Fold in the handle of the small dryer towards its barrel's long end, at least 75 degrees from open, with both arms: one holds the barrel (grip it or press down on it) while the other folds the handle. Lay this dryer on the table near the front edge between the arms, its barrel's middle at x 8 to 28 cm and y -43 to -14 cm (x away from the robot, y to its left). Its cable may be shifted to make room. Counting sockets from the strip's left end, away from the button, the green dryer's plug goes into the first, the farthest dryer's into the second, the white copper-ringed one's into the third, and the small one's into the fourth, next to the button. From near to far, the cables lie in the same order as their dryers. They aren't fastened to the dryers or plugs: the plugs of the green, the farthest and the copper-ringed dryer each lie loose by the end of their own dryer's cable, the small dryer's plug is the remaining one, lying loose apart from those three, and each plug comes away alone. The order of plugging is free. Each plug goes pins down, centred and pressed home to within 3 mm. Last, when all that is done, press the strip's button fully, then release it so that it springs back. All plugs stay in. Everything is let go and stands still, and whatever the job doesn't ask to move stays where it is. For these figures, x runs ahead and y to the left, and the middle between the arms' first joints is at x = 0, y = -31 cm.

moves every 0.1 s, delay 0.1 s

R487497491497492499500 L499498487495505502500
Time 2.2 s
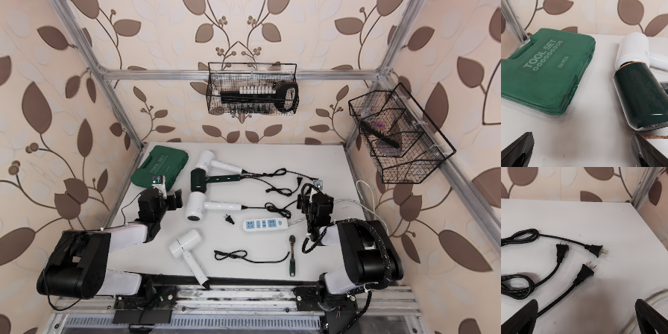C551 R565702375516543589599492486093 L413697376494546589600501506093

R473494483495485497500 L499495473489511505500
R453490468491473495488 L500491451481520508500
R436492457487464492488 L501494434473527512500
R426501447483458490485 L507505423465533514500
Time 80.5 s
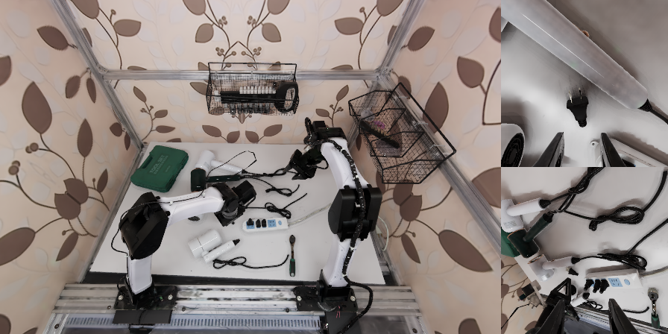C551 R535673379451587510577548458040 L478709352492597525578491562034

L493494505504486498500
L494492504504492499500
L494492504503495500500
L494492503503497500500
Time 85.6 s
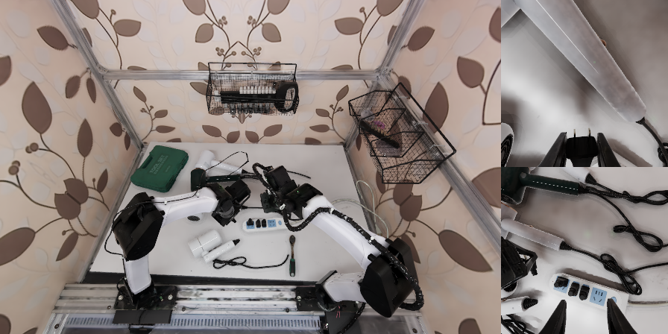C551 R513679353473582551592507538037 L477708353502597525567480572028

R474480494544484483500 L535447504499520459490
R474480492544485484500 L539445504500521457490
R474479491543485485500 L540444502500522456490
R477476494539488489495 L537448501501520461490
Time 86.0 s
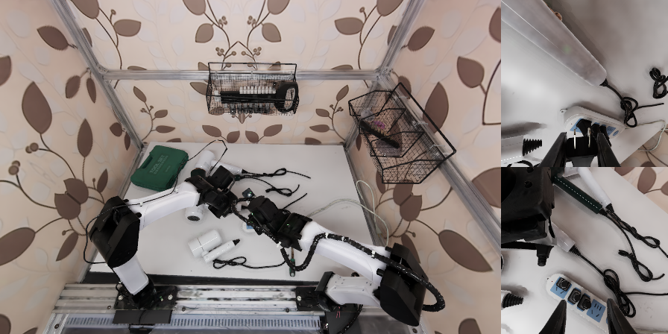C551 R503682345472566569576472558037 L483697355538591518565460565028

R481473497534491493495 L533451500502518465490
R489471504525498499500 L526460499504513475490
R495472508517502503500 L518467499505509483490
R499475509511504505500 L512474499506506488490
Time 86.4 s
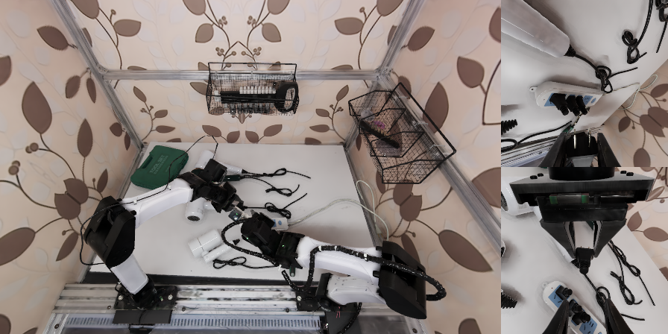C551 R497682341468551580562448558033 L490690355562578509559446560028

R500481507508504505500 L508477500506504491490
R501484505506503505500 L506478502506503493490
R501486504505503505500 L505478503506503493490
R501489502503502504500 L505480503506502494490
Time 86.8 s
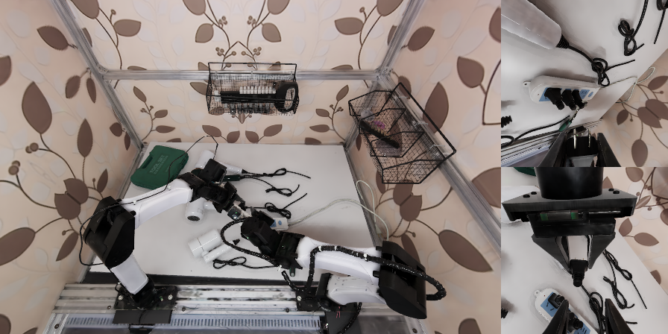C551 R497679342468546583564445554033 L491688355566575507559443558028

R501492501502502503500 L503485503504501496490
R500495500 L502493503502500498490
R500498500 L501499502
hold
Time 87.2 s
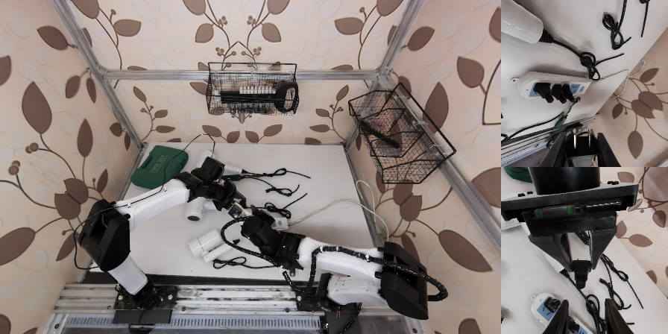C551 R497676343469543585566445552033 L492684355569572509557438554028

hold
hold
R495503507500499502500
R492506512500499503500
R491508512499498503500
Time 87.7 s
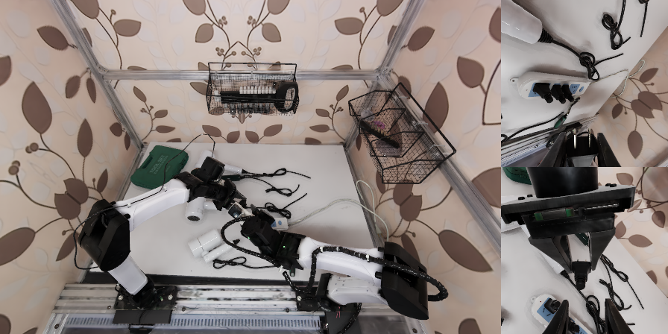C551 R497676343468541585567446551033 L492684355569571509557438554028

R491512513
R491511511
R492510509
R493508508 L499502500
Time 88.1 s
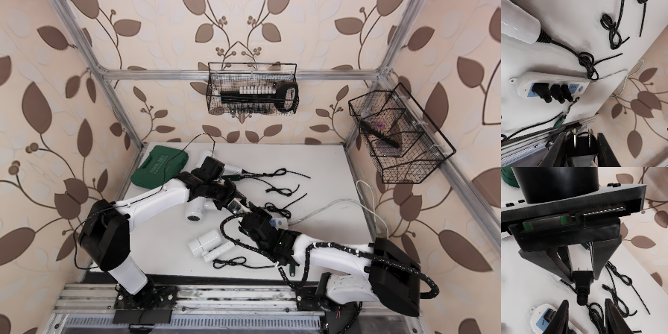C551 R495678347467541585568448551033 L492683355570571510557438554028

R493506508 L499502500
R494506508 L499502500
R493506509 L499502500
R493505510 L499502500
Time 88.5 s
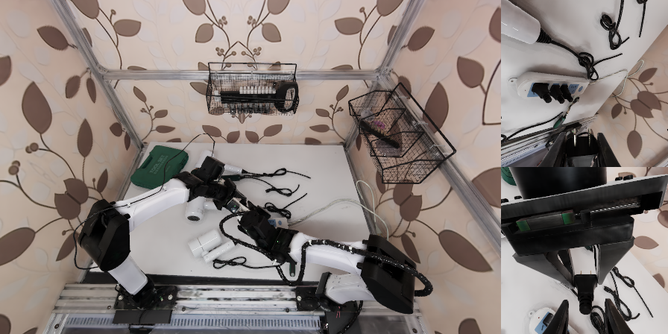C551 R494679349467541585568448552033 L492683355570571510556438554028

R493504510 L500502500
R493502507 L500502500
R493499505
R494498504
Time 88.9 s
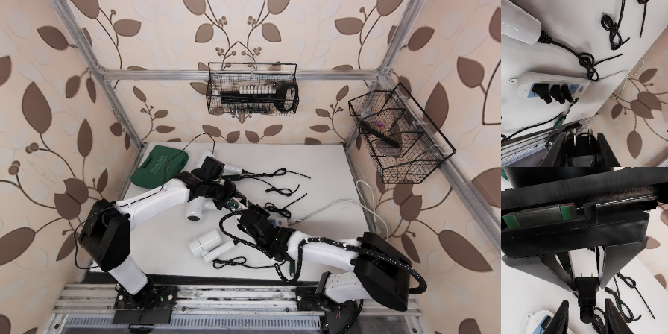C551 R494681350467542585568448552033 L492684355569571509556438554028

R494499504
R495499504
R495499504
R496499503
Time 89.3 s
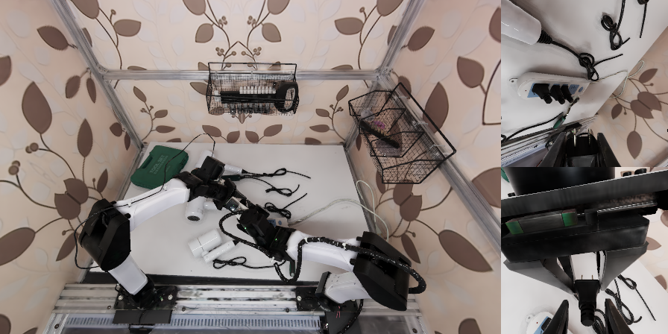C551 R493681351467542584568448553033 L492684356569571509556438554028

R497499502
hold
hold
hold
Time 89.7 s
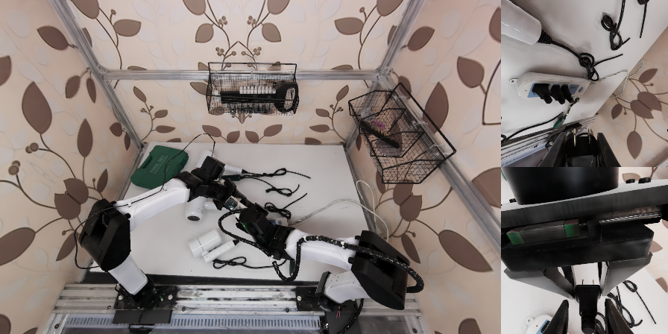C551 R492681351466542584567448553033 L492684356569571509556438554028

hold
R501499501500500501488
R502499501500500501488
R502499501500500501473
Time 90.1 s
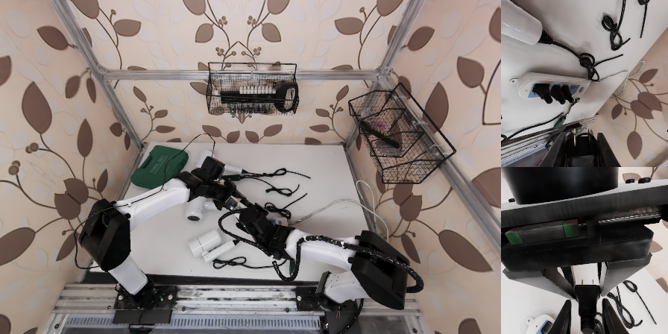C551 R492681352465542584567448554025 L492684356569572509557438555028

R502499500500500500479
R502499500500501500482
R502499500501501500482
R502499500501501500482
R502499500
hold
R502499500 L500500499500501500514
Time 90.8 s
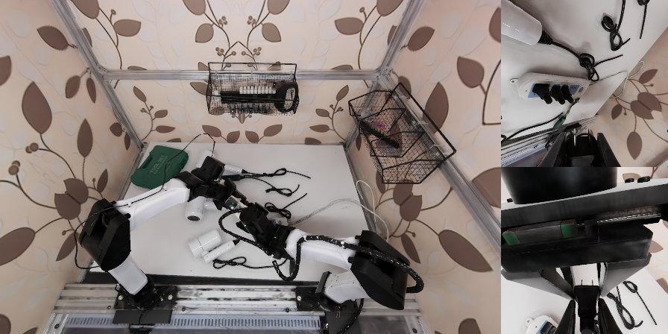C551 R492681352465542584567448554020 L492684356569572510556438555027

L500500499500501500514
L500500499500501500510
hold
hold
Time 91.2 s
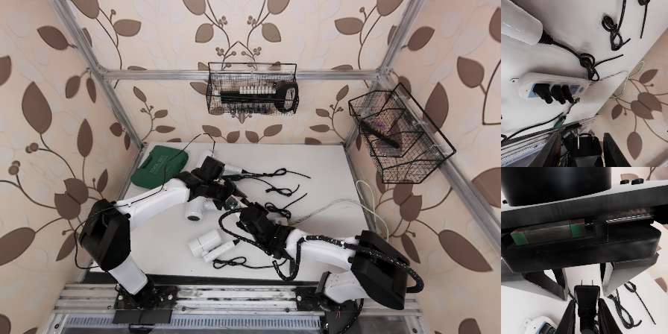C551 R492680352466541584567448553020 L492684356569572510557438555040

R501501499
R501502499
R501502499
R505502496494503500490 L493493499
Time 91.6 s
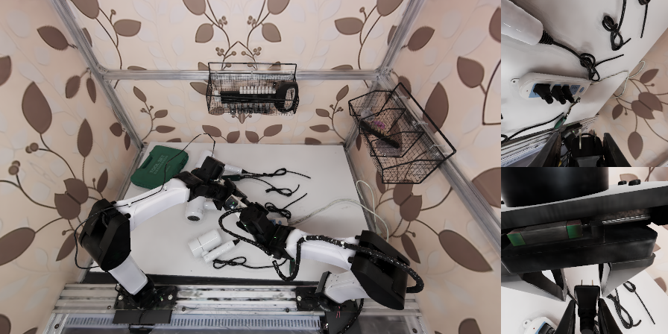C551 R493680352466541585567448552020 L492684355569572509557438554040

R510502493489506501490 L485486498501501500500
R519506493478514501490 L467474497503504502500
R525508495470520503490 L453462495507508504500
R532516495463524502490 L442456493512515508500
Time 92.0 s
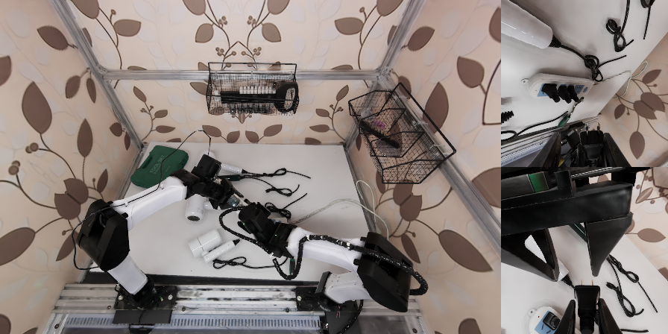C551 R495680351471549582572454553020 L487682356567573508559440554040

R539529493457526501490 L437460490515521512500
R542540488452526499490 L445475486513522513500
R542544484450526499490 L453487482510521513500
R540542481450525500490 L471496480505516510500
